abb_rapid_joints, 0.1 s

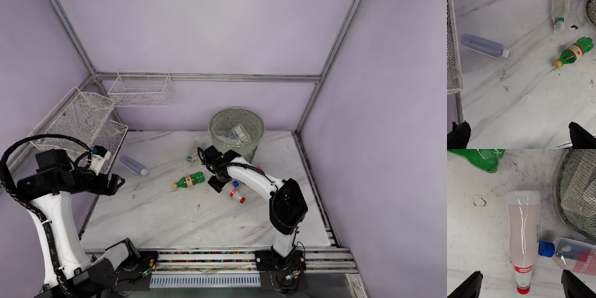R joints 41 103 88 -61 11 -9, 304 -66 128, 28 0 -96, 73 -65 21, 77. L joints 28 62 85 -84 24 36, 215 344 294, 57 -14 -81, -24 -97 0, 92. Camera -122 -56 880, 63 -2 -77, -1 -100 2
T_ROB_R: MoveAbsJ [40.9,103.2,87.7,-60.8,10.7,-8.9], vmax, fine, tool0;
T_ROB_R: g_MoveTo 77.5;
T_ROB_L: MoveAbsJ [28.5,61.8,84.8,-84.0,23.9,35.8], vmax, fine, tool0;
T_ROB_L: g_MoveTo 92.4;

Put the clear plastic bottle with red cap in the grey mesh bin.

T_ROB_R: MoveAbsJ [39.1,106.7,83.5,-49.3,10.4,-10.1], vmax, fine, tool0;
T_ROB_R: g_MoveTo 78.3;
T_ROB_L: g_MoveTo 92.7;
